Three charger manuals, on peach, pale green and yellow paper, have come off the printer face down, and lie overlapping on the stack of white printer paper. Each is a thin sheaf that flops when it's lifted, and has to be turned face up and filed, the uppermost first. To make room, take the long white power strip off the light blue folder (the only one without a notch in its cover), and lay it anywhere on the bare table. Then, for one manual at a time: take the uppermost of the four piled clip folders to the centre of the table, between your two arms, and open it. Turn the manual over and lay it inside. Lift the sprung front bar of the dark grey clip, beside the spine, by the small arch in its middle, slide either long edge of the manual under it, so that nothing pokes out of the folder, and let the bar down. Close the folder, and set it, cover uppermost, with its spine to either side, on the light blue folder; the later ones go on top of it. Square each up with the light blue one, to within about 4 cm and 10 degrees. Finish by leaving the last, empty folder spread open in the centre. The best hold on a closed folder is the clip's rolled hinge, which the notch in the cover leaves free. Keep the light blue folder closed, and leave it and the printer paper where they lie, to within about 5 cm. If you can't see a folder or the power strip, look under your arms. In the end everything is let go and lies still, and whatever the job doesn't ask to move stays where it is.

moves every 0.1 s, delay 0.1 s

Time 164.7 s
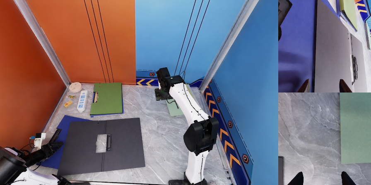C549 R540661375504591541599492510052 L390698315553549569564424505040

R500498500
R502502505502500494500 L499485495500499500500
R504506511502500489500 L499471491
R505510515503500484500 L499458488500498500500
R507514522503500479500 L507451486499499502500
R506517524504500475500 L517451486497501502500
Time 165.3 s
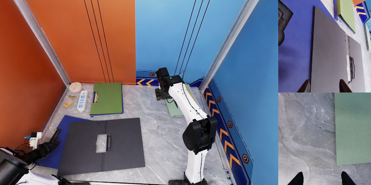C549 R543664377513590541598481509052 L387689313550550571567426506040

R505511521504499479500 L520463488496501500500
R507510521505499478500 L530474492493503502492
R509507523506500477500 L540482496490505504492
R507505522506500480500 L538488497491505504494
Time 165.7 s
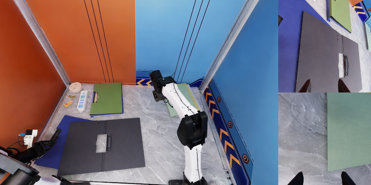C549 R545669382530586542592463510052 L393679311548556568573432506033

R505508522506500480500 L541494498489504505489
R505508522505499479500 L542501499487502505492
R505506522506499479500 L540503500487502506495
R505507523506499478500 L537504503487501509493
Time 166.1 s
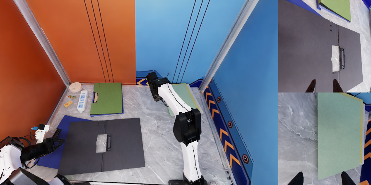C549 R547673388544578544584447510052 L408675311548566557579439503023

R505508523506500477500 L534508505486499511493
R504506522506500478500 L529512506487498510500
R504507522506500477500 L526514507487496512500
R505507521506499476500 L524516510487494514500
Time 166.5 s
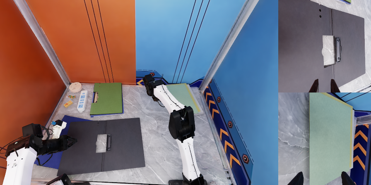C549 R549677393557568545573432510052 L421676311545577545585448504017

R504504520506499478500 L521515511489494513500
R504505521506500478500 L520516513490493514500
R504505522506500477500 L519517517490491516500
R503504520506500478500 L519514518493493515500
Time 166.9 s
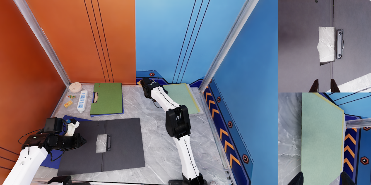C549 R551681398568556547559420509052 L433682311536589529592461507017

R501502513505500483500 L521511522494493515500
R498497508504500489500 L521510524495493515500
R497493505504500493500 L521506523497494514500
R496494504504500494500 L525508521497496513500
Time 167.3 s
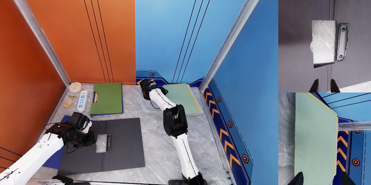C549 R553682401573548548550414509052 L443688314523596516597476509017

R495496503503500495500 L524509519496496513500
R495497502503500495500 L524508518496497512500
R495499502502500497500 L514505512498497509500
R497502501 L509503508498497508500
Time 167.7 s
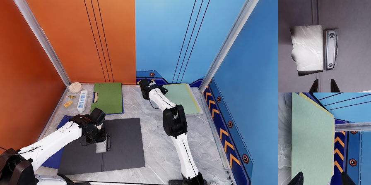C549 R552681401575544550547412507052 L452691319512599509599487509017

L507502506498497508500
L509503507497498508500
L509504505497499507500
L505503503498499507500
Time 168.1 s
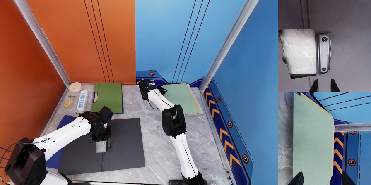C549 R551681402575543550546412507052 L457693320507600505599493510017

L503502502499499506500
L503501502499500506500
L503501502498500506500
L503502503498500506500
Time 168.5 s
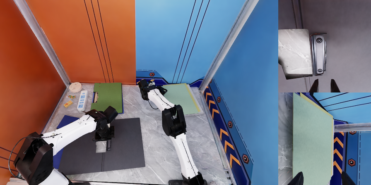C549 R551681402575543550546412506052 L459694321503600502599496510017

L501501502499499505500
L498500500500499504500
L496499500501499503500
L496498500501500503500
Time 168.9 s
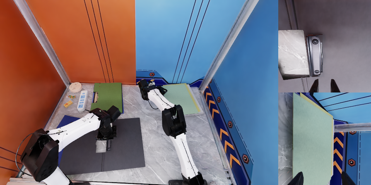C549 R551681402575543550546412506052 L460695321502600500599498510017

L496498500501500503500
L496498500501500503500
L497498501
L498498501
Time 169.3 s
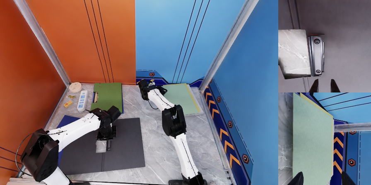C549 R551681402575543550546412506052 L460694321500600501599500510017

hold
hold
hold
hold
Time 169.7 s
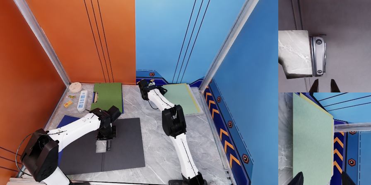C549 R551681402575543550547412506052 L459694321499600501599501510017

hold
R500513500 L501506500
R500527500 L501513500
R500540500 L501520500
R500550499499501499500 L500526499
R500551500 L500529498
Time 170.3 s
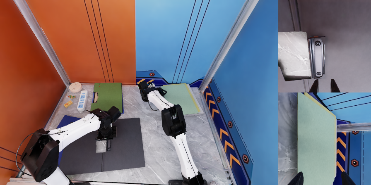C549 R551688402575543550547412506052 L459697321499600501599501510017

R500547500 L501527500
R501536499 L502522500
R506520501 L501521501
R511510501 L501523500
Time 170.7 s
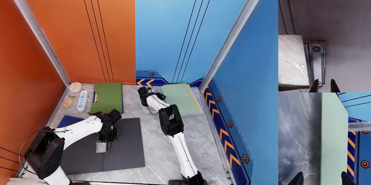C549 R551700402576543549547412506052 L460702321499600501599501510017

R514505501 L500522499
R516501501 L499520499
R517497502 L499515499
R516497500 L499512499
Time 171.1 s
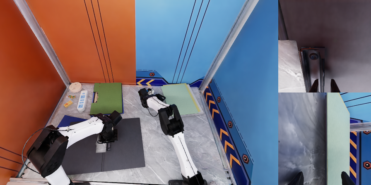C549 R553702402576542550546411504052 L460706322499600502599501510017

R517497500 L499511498
R516497499497500501500 L498510497
R516496498497500501500 L498510496
R517496498497500501500 L498509496
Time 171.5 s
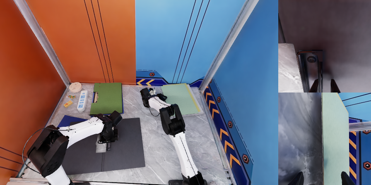C549 R556702403576541550546411503051 L460706322500600503599500510017

R514496497497499500500 L497509496
R511496497497499500500 L498508497
R508496497497499500500 L499504499
R507496497 L500502499
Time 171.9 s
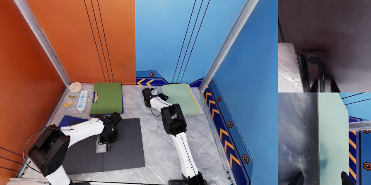C549 R558702403576541550546411504051 L460708321499600501599501510017

R507496497
R507496497
R506496497
R504496498
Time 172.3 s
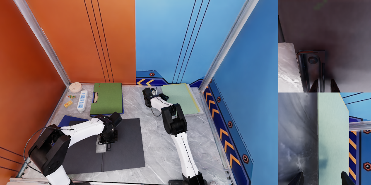C549 R559702403576543549546411506051 L460708321499600501599501510017

R500496499
R498496500
R497496500
R497496500
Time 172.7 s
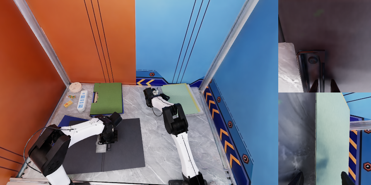C549 R560702402576543549546412507051 L460709321499600501599501510017

R497496500
R498496501
R498496501
R499496501
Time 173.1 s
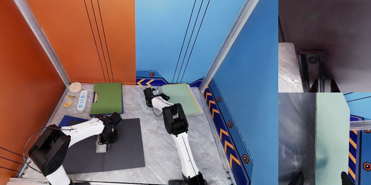C549 R560702402576544548546412507051 L460709321499600501599501510017

R499497501
R500498501
hold
hold
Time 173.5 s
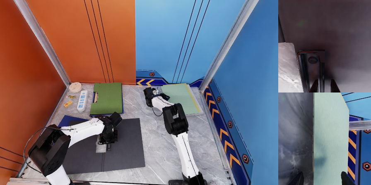C549 R560701402576543549546412507051 L460709321499600501599501510017

R500499501501500500495 L500500500500500500495
R500499501501500500495 L500500500500500500495
R500499501501500500490 L500500500500500500493
R500500500501500500490 L500500500500500500494
R500500500500500500490 L500500500500500500495
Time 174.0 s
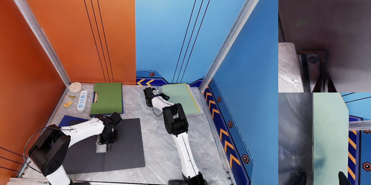C549 R560701403576543549547412506040 L460709321499600501599501510005

R501500500500500500490 L500500500500500500495
R500500500500500500490
R500500500500500500490
R500500500500500500490
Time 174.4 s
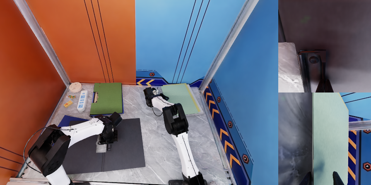C549 R560701403576543549547412506026 L460709321499600501599501510003

R500500500500500500490 L500500500500500500505
R500500500500500500490
R500500500500500500491
R500500500500500500493
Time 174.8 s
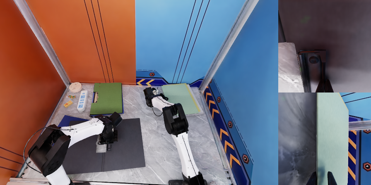C549 R560701403576543549547412506012 L460709321499600501599501510003

R500500500500500500494
R500500500500500500495
R500500500500500500495
R500502500
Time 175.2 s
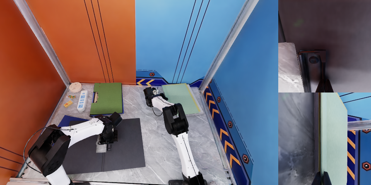C549 R560700403576542549546411504002 L460709321499600501600501510003

R499506499
R499507499
R498507499
R499503500498500501505
R499500500
R499498500
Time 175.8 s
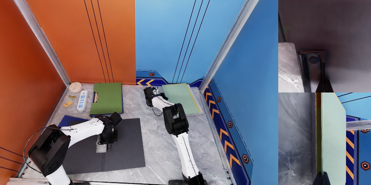C549 R560700403576542549546411505002 L460709321499600501600501510003

R499498500
hold
hold
hold
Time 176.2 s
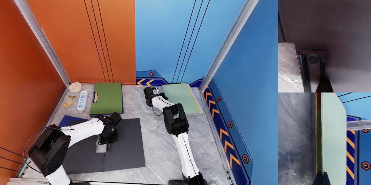C549 R560699403576543549546412505002 L460709321499600501600501510003

hold
hold
hold
L500497500
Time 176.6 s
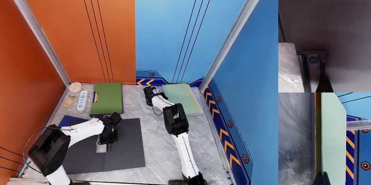C549 R560699403576543549547412506002 L460709321499600501600501510004

L500494500
L500491500
L500488500
L505488503500501500500
L510488507
L511489508
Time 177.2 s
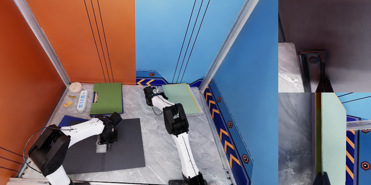C549 R560699403576543549547412506002 L460708321499600501600501509004

L513491510500502500500
L511493509
L511493509
L510493508
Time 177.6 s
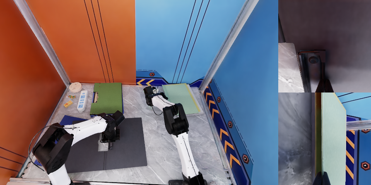C549 R560699403576543549547412506002 L463707323498600501600502508004

L507495506
L505498505
L504500505
L504502504
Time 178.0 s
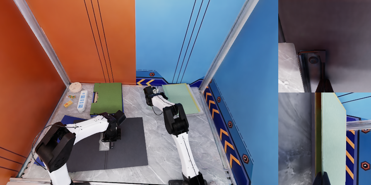C549 R560699403576543549547412506002 L464708324498600501600502508004

L504501504
L503500502
L502499501
L502499501
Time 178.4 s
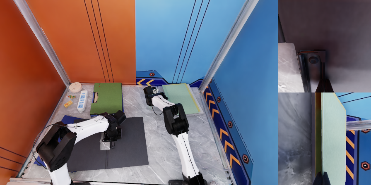C549 R560699403576543549547412506002 L465708324499600501600501508004

L502499501
L501499501
L502499501
L502499501
L501499501
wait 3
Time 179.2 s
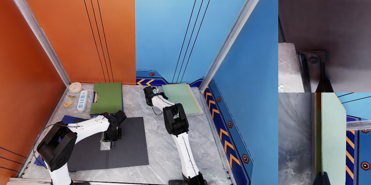C549 R560699403576543549547412506002 L465709325499600501600501508004

R498477499500500503500
R496454499499500506500
R492434496499499510500
R490419492501499512500
R487414481502498513500
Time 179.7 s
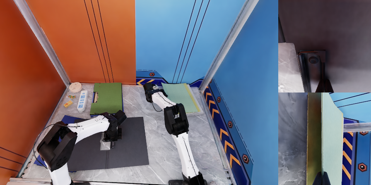C549 R558688404572549549552415509002 L465709325499600501600501508004

R485411474504497513500
R479416466504496513500
R474420462505495514500
R475428459505495516500
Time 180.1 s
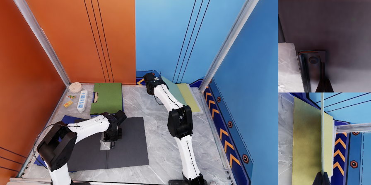C549 R552666398564556553561421510002 L465708325499600501600501508004

R480434457505497518500
R488442455503500520500
R494447454502502523500
R499457451499504525500
